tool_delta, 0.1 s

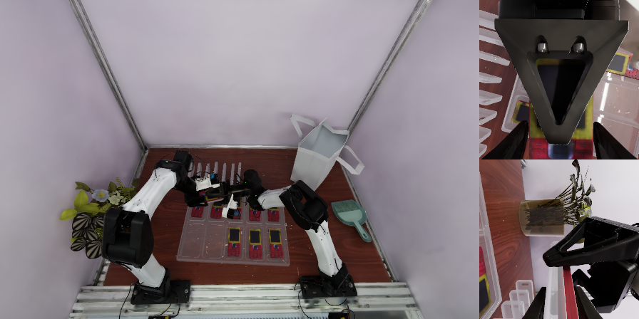R -102 749 438, -97 1 -22, -2 -100 3, 25. L -123 750 433, 48 87 9, 22 -2 -98, 65. Camera 903, 2 76 65, 100 -3 0

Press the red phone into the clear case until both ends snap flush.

R500500500500500500499 L501500500501500500501
